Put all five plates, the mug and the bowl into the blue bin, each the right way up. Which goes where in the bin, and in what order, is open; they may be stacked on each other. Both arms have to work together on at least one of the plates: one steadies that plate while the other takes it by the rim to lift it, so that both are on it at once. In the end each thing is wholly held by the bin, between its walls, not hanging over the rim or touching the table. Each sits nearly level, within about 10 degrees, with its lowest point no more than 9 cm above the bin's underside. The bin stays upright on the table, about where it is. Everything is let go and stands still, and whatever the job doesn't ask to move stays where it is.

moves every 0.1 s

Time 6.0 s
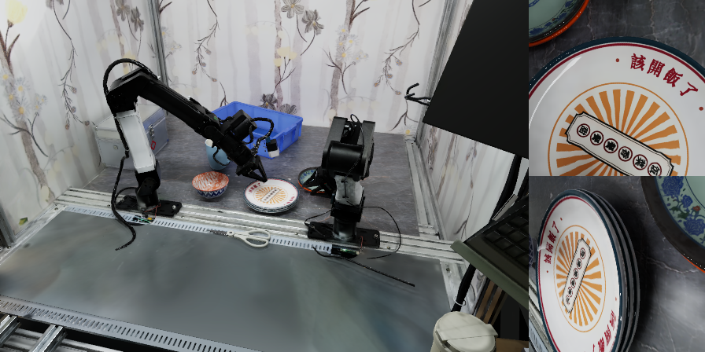C532 R532669502428561533564577500037 L500665509565576495493500400000

R490521512502501499500 L500534499
R495512513503502498500 L496534499500500502500
R502505514503503497500 L497528499
R507500515504504497500 L496524499
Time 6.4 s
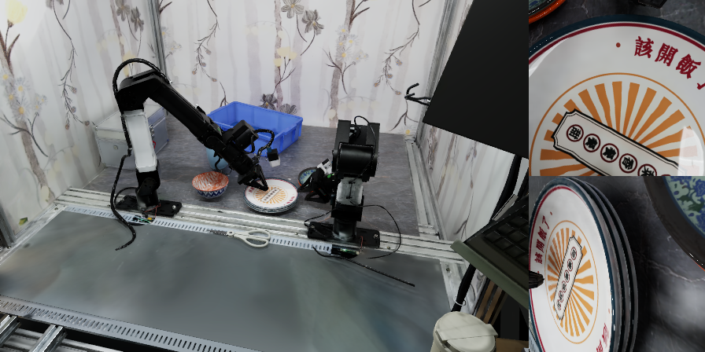C532 R529673503426559532563578501037 L501673509565576495493500400000

R507500512503504496500 L493526498500500502500
R506500510503503496500 L492523498
R506500509503502496500 L493516498
R505501507502502497500 L494510498
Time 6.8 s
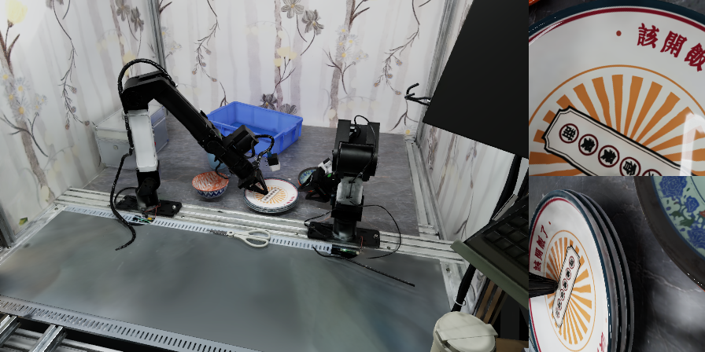C532 R529673504427560534564577500037 L501677509564576495493500400000

R504501505501501497500 L493510498
R503500504 L492511498
R502500502 L492511498
R501498502 L492510498
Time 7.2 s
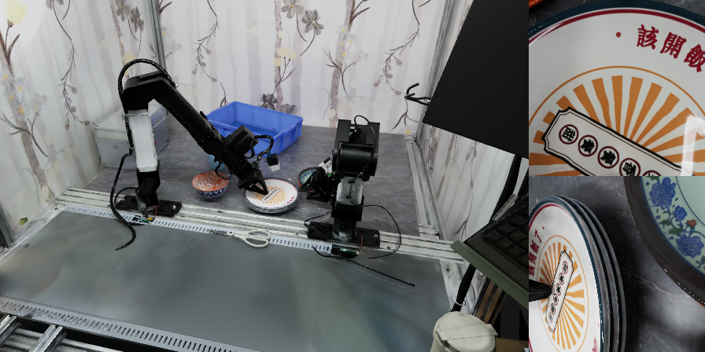C532 R530674505429561535565576500037 L501677509565576496493500400000

R500497502 L493509498
R500498502 L492509499499500504500
R500498501 L492509499499500504500
L492509499499500504500
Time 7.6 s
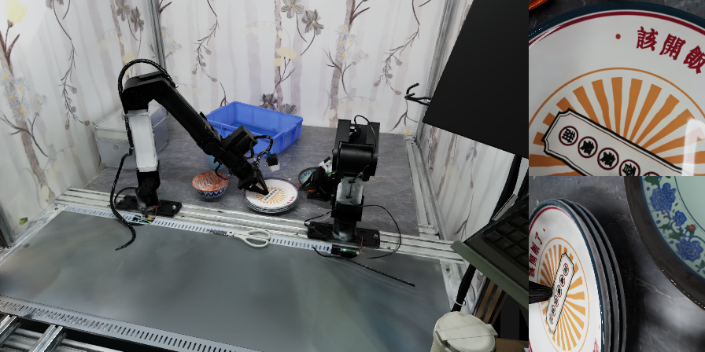C532 R530674505429561535566576500037 L501677509566575496493501400000

L492509499499500504500
L492509499499500504500
L492509499499500504500
R496503506501502500500 L492509499499500505500
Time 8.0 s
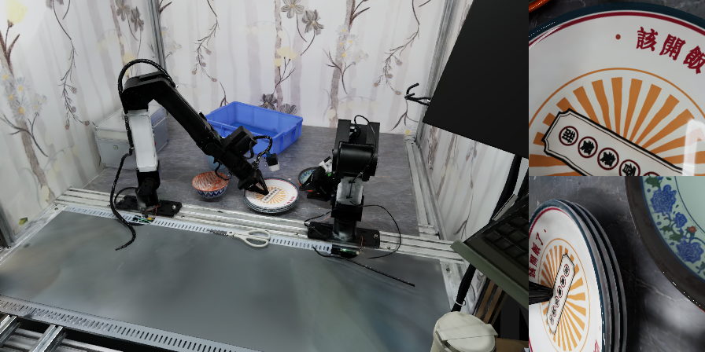C532 R530673506429561535566576500037 L501677509567574496493501400000

R492506513502503500500 L492509499499500505500
R488510513502503500500 L492509499499500505500
R487515511501503501500 L492509499499500505500
R489515509500503501500 L492508499499500505500
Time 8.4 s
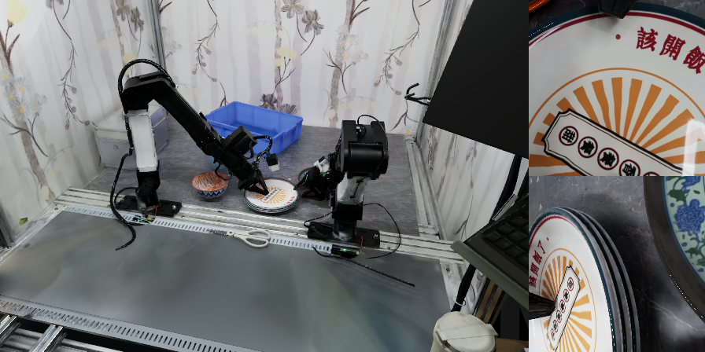C532 R526675508428561535565576502037 L501677509567574496493501400000

R491513509501503500500 L492508499499500505500
R491512506501503500500 L492508499499500505500
R491512503501501500500 L492508499499500505500
R494509502501502500464 L492508499499500505500
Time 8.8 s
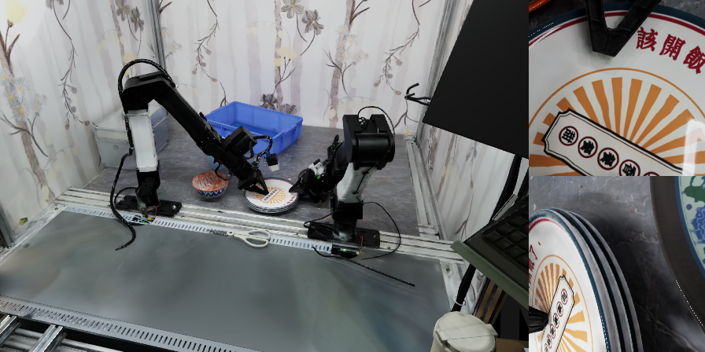C532 R522678510428560534564576501029 L501677509567574496493501400000

R499508500500502499464 L492508499499500505500
R501507498500502499481 L492509499499500505500
R502507497501501498481 L492508499499500505500
R502507497501501498481 L492508499499500505500
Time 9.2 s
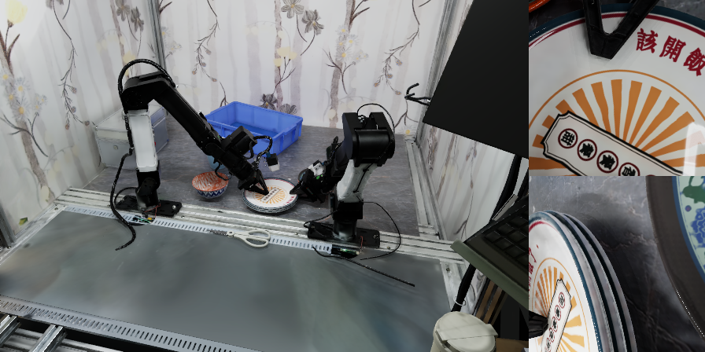C532 R522679510427560534563577500021 L501677509567574496493501400000

R502507497 L492508499499500505500
R502507497 L492508499499500505500
R502507497 L492508499499500505500
R502507497 L492508499499500505500
R502507497 L492508499499500505500
R502507497 L492508499499500505500
R502507497 L492508499499500505500
R502507497 L492508499499500505500
R502507497 L502480501500500499500
R502507497 L511451504501499493500
R501496492497500498490 L505446503501498495500
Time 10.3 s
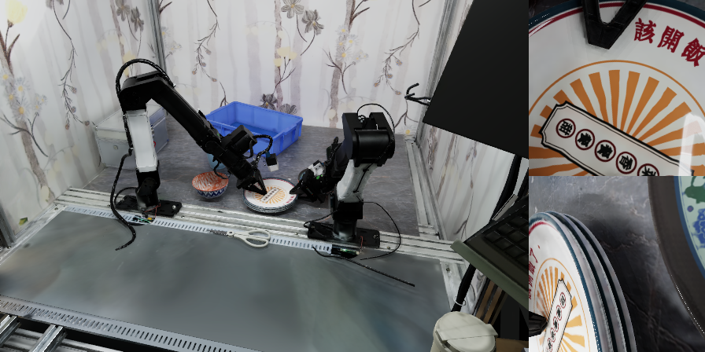C532 R522678510427559534563578500020 L499675508564577496493500400000

R501486486494500498490 L504442503501497493500
R500469488495499503490 L484448500501491499500
R498458491495498508490 L463458497501487506500
R497451498498498514490 L449457495505479511514
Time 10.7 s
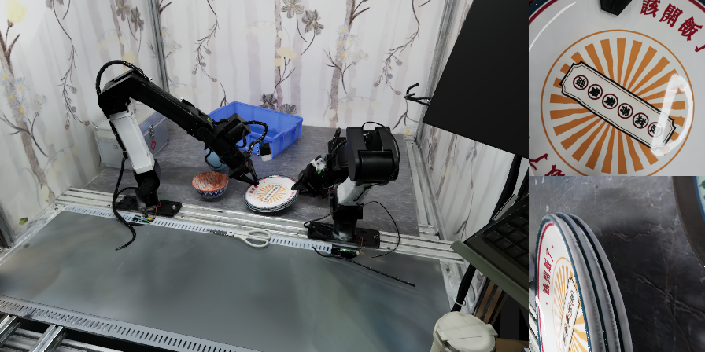C532 R523672508429562534565576496018 L490666506559581500500500400001

R496444504501499519490 L443455497510472513513
R492450504504497519490 L445460496516470506523
R487455503506494518490 L446466498522469498513
R485463501507492516490 L444481499521474490514
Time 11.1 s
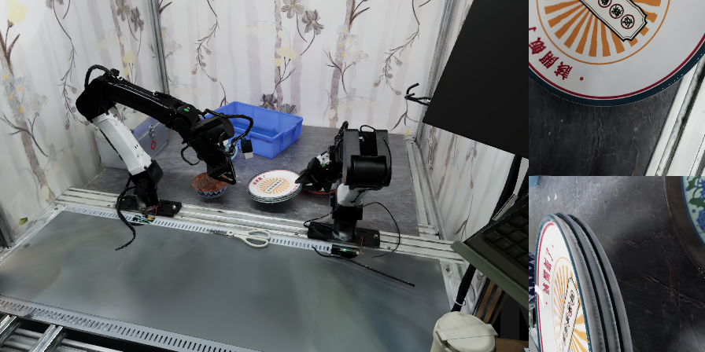C532 R526667509428560536561579491018 L473657498549585521516515402027

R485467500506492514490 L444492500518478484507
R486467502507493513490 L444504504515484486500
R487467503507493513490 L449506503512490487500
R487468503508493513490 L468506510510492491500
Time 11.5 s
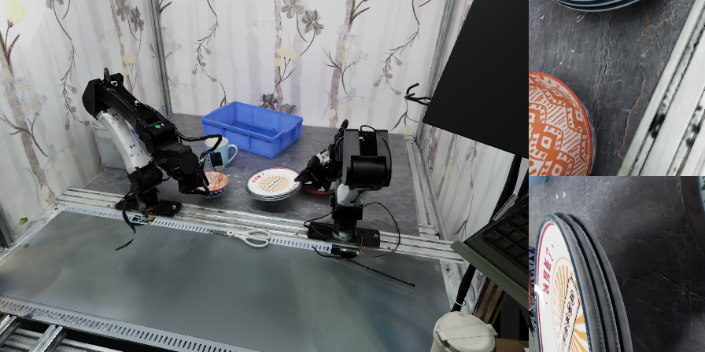C532 R525665509427557536559580493018 L454663493552578536519530407031

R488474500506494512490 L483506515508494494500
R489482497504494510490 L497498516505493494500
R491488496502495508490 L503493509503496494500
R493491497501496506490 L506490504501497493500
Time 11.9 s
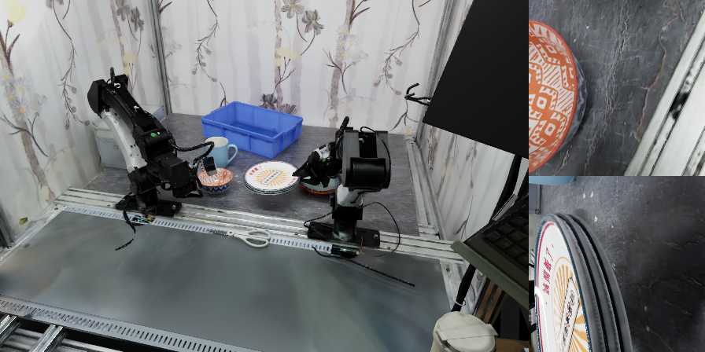C532 R523661509422551536554584498018 L450666496551576542523535409031

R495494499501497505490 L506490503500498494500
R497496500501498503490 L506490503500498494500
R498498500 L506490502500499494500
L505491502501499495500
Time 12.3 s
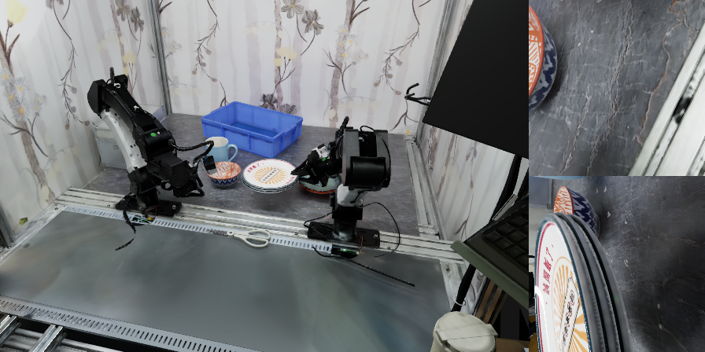C532 R522659509419548534551586499018 L450665497552574543525535409031

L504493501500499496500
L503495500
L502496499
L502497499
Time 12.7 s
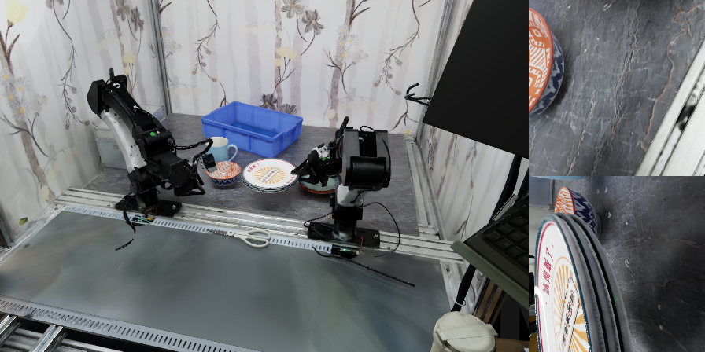C532 R522659509419548534551586500018 L451664497553573543526535410031

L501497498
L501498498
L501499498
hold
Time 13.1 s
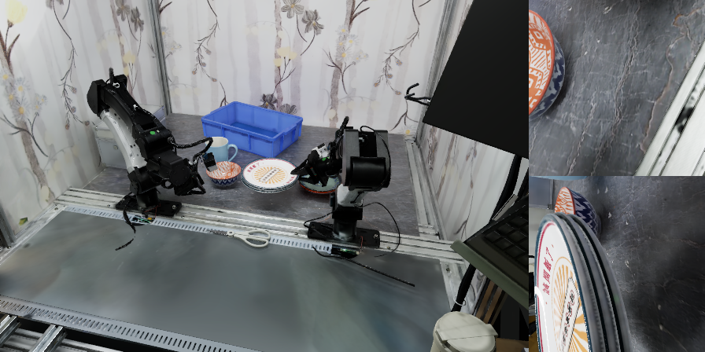C532 R522659509419548534551586500018 L451664497554572543527534410031

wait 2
R501495510500503499490
R501489520500505498490
R498478545501508497490
R495472566502510495490
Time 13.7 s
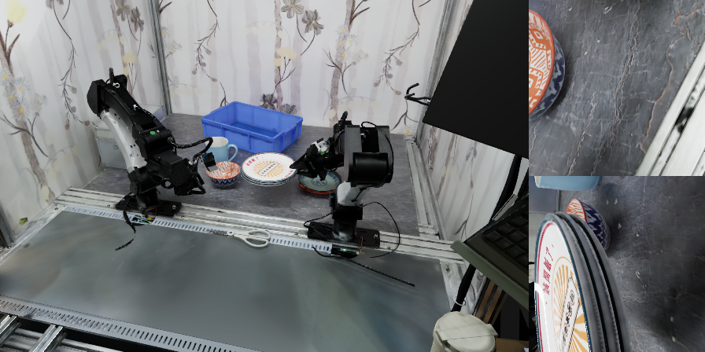C532 R520654515419547535550586499018 L451664497554572543527534410031

R494469583503512494490
R496469591503515493490
R498469594504519492490
R498468595505521491490
